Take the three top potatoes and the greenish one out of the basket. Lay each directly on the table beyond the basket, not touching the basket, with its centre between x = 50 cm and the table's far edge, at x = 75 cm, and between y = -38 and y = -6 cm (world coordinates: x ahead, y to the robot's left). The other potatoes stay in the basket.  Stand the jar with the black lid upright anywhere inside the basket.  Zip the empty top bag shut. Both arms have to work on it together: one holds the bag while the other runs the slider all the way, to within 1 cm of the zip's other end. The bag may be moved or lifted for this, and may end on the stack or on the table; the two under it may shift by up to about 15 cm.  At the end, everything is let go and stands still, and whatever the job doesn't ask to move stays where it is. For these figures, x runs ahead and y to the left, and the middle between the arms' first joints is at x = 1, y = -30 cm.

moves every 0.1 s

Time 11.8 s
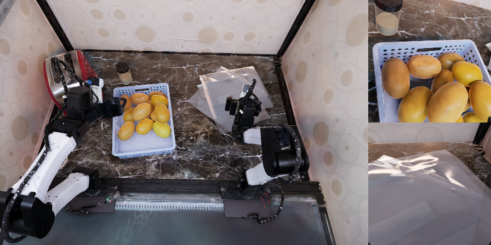C561 R565706398520538590598493481095 L431683375531559575593466487095

R493499501499499497489
R487498502498499495489
R474495505495498489470
R466491508494499484475
R463490510493499480460
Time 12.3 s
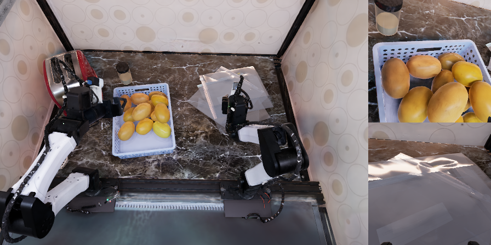C561 R556705399518540590598486487060 L431683375531559575593466487095

R466496508491501478471
R479501504491503481485
R483504503491503479490
R483505502490502477491
R479506504490500474495
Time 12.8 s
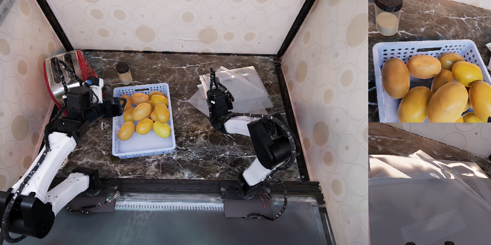C561 R540705403524544587592460495023 L431683375531559575593466487095

R478506504490499473500
R481507503490500473500
R482508503489500473500
R491505501492501479500
R493505500493500480500
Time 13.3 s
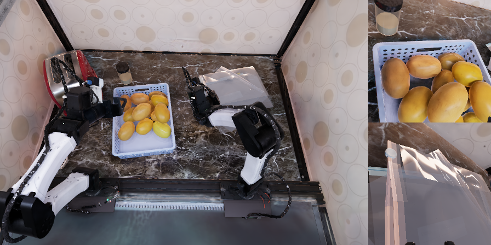C561 R530709405532546583578437505023 L431683375531559575593466487095

R495505499494501481500
R490505502494500482500
R492503501496500486500
R495501501497501488500
R497500500497501489500
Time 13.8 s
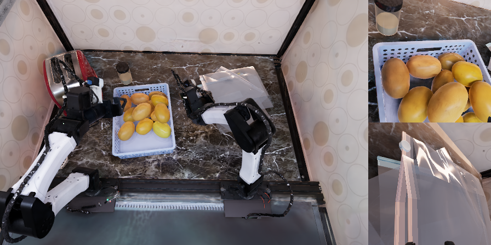C561 R526712405537546581567426511023 L431683375531559575593466487095

R495500502497501489500
R494501501497500489500
R494501501497500489500
R495502500497500489500
R497500500498501491500
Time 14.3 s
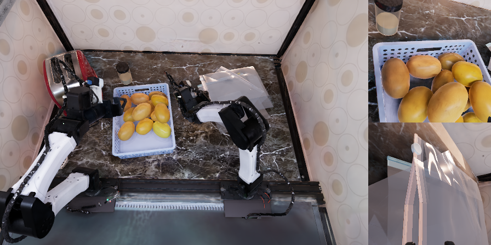C561 R523713406540546580560421515023 L431683375531559575593466487095

R499499500499501493500
R501498500500502495500
R502497500500502496500
R501497500500502497500
R501497500500502497500
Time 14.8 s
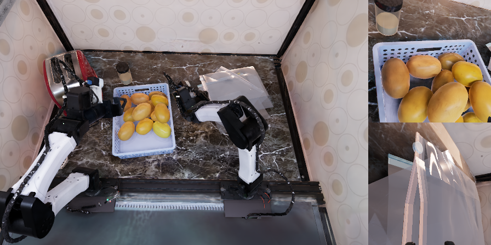C561 R523713406541545579557419517023 L431683375531559575593466487095

R501498500
hold
hold
hold
hold
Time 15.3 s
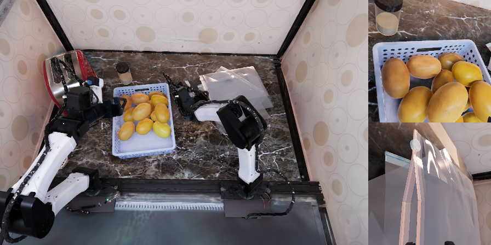C561 R523713406544544578555418516023 L431683375531559575593466487095

hold
hold
R504507506 L506500504497502494494
R509514511501502500500 L513500508494503489494
R512518517 L523498514492505484490
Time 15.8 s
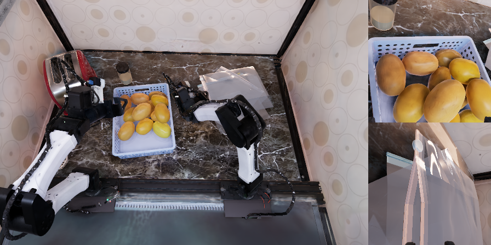C561 R523714407544544578555418515023 L433684375534560572592463487090

R515517521 L530491521493505481493
R513512523 L536487526494505479490
R509509523501498502500 L541482529495505478493
R503505517501497503476 L545481530495506478490
R499501512501497503476 L545482530494506479494
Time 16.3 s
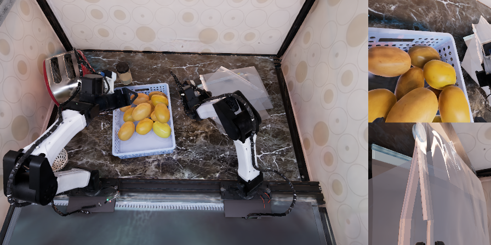C561 R530721413547544576554417514005 L446688385551563559581441492073

R497498508501497503492 L533483522497504484500
R496499506501497502500 L533484522496504484493
R497500505500497502500 L536484523495504483493
R498500505 L531485521496504486500
R499491504 L533487522495505486494
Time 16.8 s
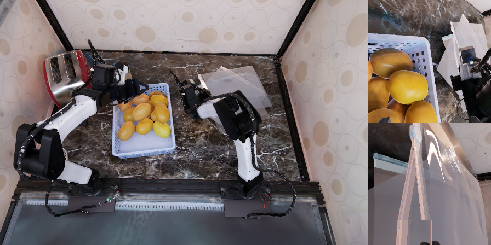C561 R529720414545544578555418514001 L456688393562559551571429496065

R500482502 L535487522493505485494
R500480501 L531486520495504487500
R500467498 L533489520494505487493
R501453497 L534489520492505486493
R501455497 L530489519494505488500
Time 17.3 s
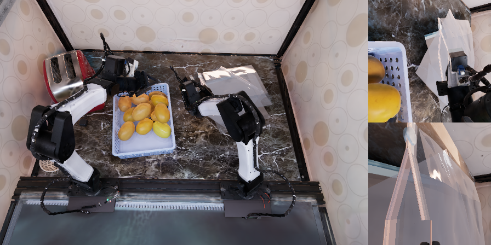C561 R529714415544545578556418515001 L468687401572555541560420503053

R501460495502495500499 L532492518492506487494
R502470491501491498499 L533493518489506486494
R503476488500485496499 L537493522487507484490
R502475489501482497499 L538496520485508484493
R501472491503480498499 L535498516484509484500
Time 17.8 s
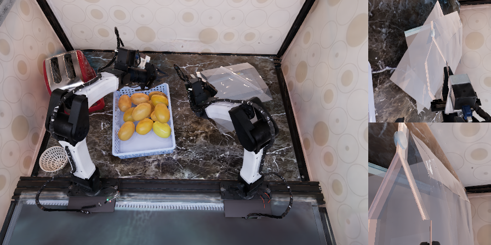C561 R530705412535544583551417523001 L479689410582549529548413512041

R499470493505479498499 L533498514483509485500
R497471492505478498499 L530498511482510486500
R496472492505478498499 L528499508481510486500
R495472492505478499499 L526500505480511487500
R495473491505478499499 L523502502480511488500
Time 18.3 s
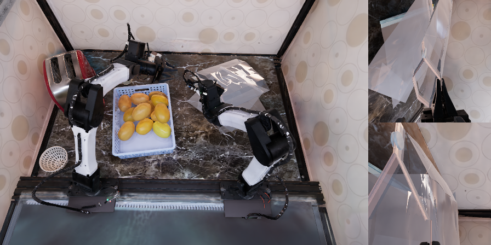C561 R531697408515542590542415532001 L490690418591540513535410526041

R494479493504483499499 L517500498484509491500
R494482493503484499499 L514500496485508492500
R494484492503485499499 L513499497486508493500
R497486491503487499499 L512499499488507494500
R497485491503488500499 L511502498490506496500
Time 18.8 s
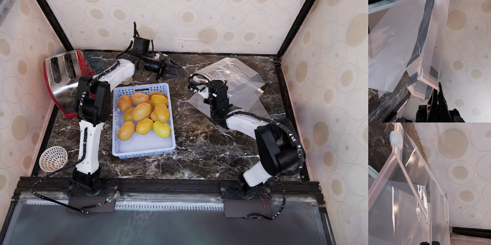C561 R530693407501540592534414537001 L494690420594534503531412536041

R496484492503488500499 L510503496492504497500
R497486492503489500499 L510502497495503498500
R498488491502490500499 L510502499496503498500
R498490490502490500499 L510501501497503498500
R498493492501492500499 L507502500498503498500
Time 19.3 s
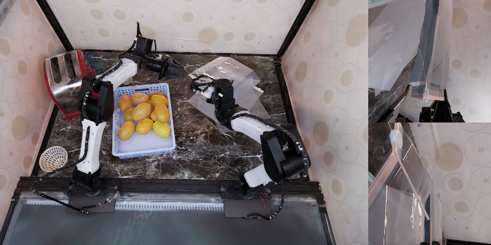C561 R530689406492538592530413538001 L496691421594533500530413538041

R498496492501494500499 L505502498497502498500
R498498493500496500499 L504502497497502498500
R498498493 L504502497497503498500
R499497494 L504502497498503498500
R500497494 L504502497498503498500
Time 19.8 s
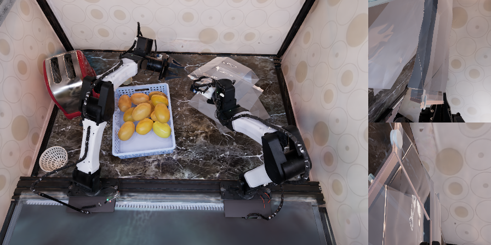C561 R529688405488538592528413539001 L497691421595532499530413540041

R500497495 L503502497
R500500497 L503500498
R500501498 L501498499
R500502499 L500498500
hold
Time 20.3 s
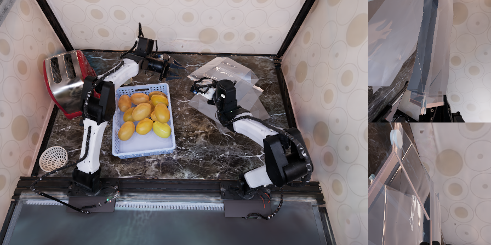C561 R529688404487538592528413540001 L498691420595531497529413540041

hold
hold
hold
L507505504
L515510508
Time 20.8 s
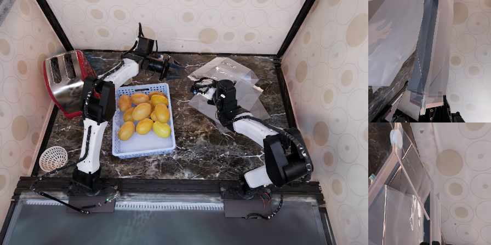C561 R529688404487538592528413540001 L498692420595531497529413540041

L523514510
L528516509
L529513508
L528509508503497501500
L525506508504497501500
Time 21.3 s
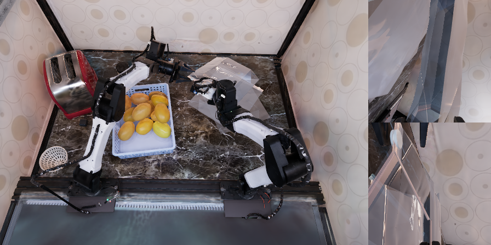C561 R529688404487538592528413540001 L508697421595531494531414542041

L523505508504496501500
L514503508503496501460
L507502508503496501460
R500493503503501502499 L502503506502497501481
R499488505505501502499 L501507504
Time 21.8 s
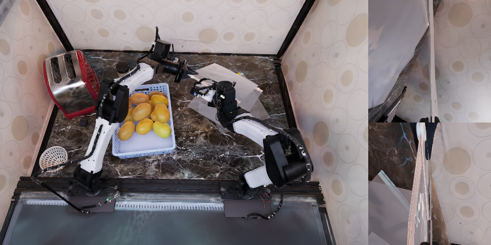C561 R530691403487541590527414543001 L514697422595530495530413540004

R499488505504501502523 L501507504
R499489504504501502523 L501507504
R495488499503500501516 L501507503
R491489491 L500505503
R482489488502498502500 L500505503
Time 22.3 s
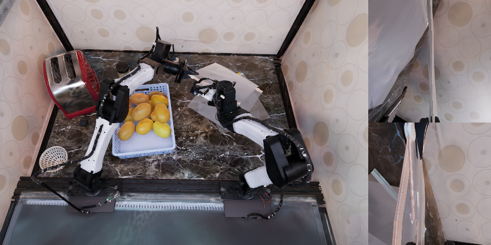C561 R529688403489538592528413540023 L514697422595531496530413539004

R474489485503496503500 L499505503
R471499494502493504500 L499504502
R475513501500493503500
R479522506498493502500 L500499498
R479526506497492502505 L499499498
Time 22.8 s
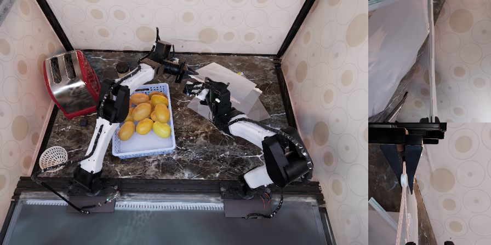C561 R520684402479530593530411535024 L514699423595532499530413540004

R479523503497491502505 L499499498
R481519502497492501500 L500499498
R483519501497493501500 L500499498
R484520500496494500500 L499499498
R485521500496494500500 L500499498
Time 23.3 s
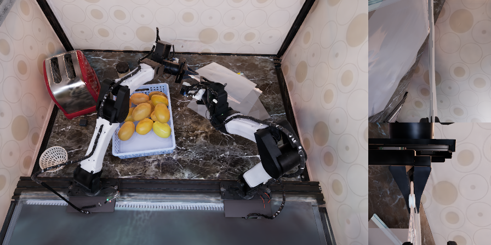C561 R515686404472526592530411535027 L514699423595532499530413540004

R486520500496494500500 L500499498
R487520501496494500500 L500499498
R489520500495495499500 L500499498
R492519499495496498500
R494517499495497498500
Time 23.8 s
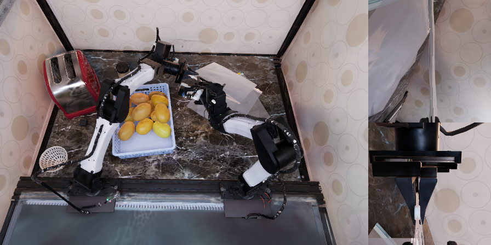C561 R512687405468525591531411535027 L514699423595532498530413540004

R495517499495498498500
R496518498494498498500
R496519498494498497500
R496517498494498497500
R497514498495499498500
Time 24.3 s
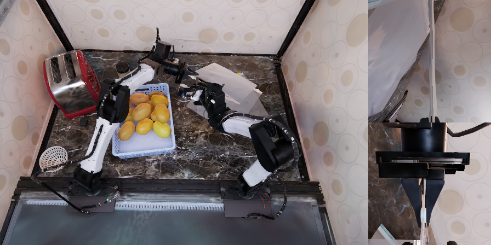C561 R511689405467527590529412537027 L514699423595532498530413540004

R499509498496499498500
R500506498
R501503499
hold
hold
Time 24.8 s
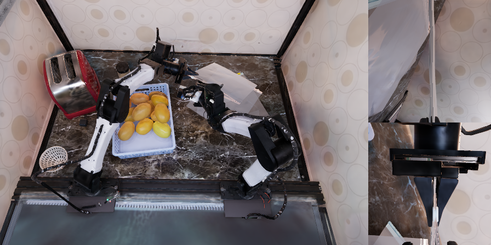C561 R511692404467531589528413540027 L514699423595532498530413540004

R501498501
R500497501
R500498501
R501498500
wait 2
R498500509
R495500518
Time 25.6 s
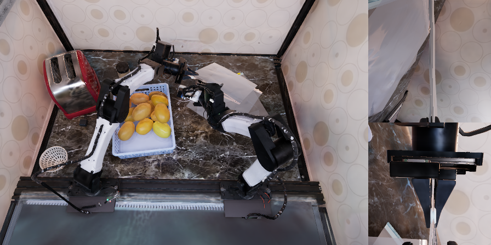C561 R510691406466530589528413540027 L514699423595532498530413540004

R492502525
R492506526
R494509523
R495509521
R497506514500500500494
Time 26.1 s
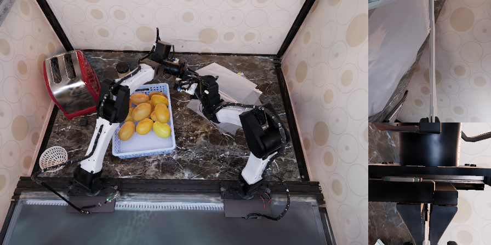C561 R506693415466531589528413540026 L514699423595532498530413540004

R499504508501500500494
R500501503501500500488
R501501503501500500488
R501501503501500500490
R501501503501501500493
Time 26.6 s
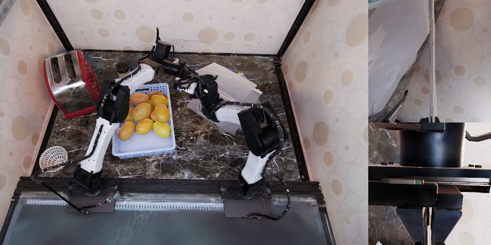C561 R506693416466531589528413541009 L514699423595532498530413540004

R500500503501501500494
R501499503501501500495
R505499499501501500495
R510499495501501500495
R521500486501501500504
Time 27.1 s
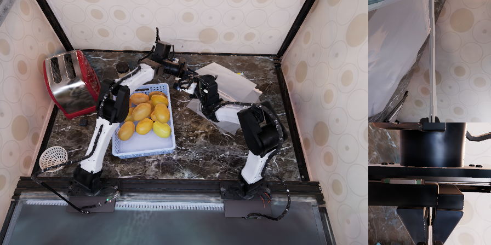C561 R506694416466530589528413541006 L514699423595532498530413540004

R532500478
R540499471 L499498500
R541499469 L498498500
R529499477 L494498503
R529499476 L493499504
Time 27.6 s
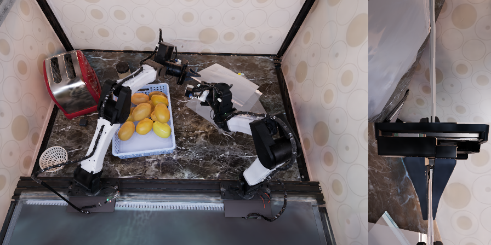C561 R518694407466530589529413540006 L517699421595532496531413539003

R531499474 L493499504
R527499477 L495499503
R528498475 L497499503
R530499474 L497499503
R526499477
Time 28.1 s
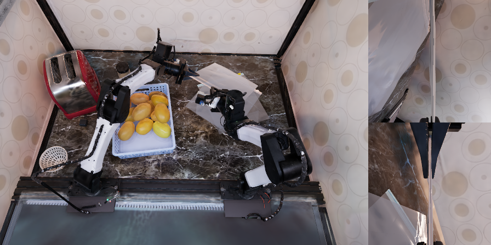C561 R529693399466530589528413540006 L515699422595531496530413540003

R527499475
R529499474
R524500476
R525500475
R526500475 L501500502
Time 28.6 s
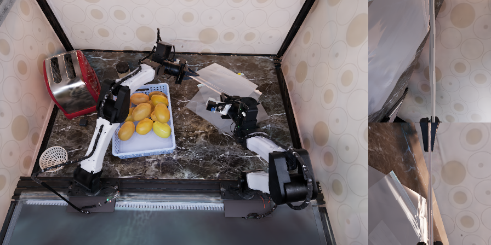C561 R540693391466530589529413540006 L515699422595531495530413540003

R523500477 L501500502
R519500478 L501500502
R516500481
R514501483
R511500485
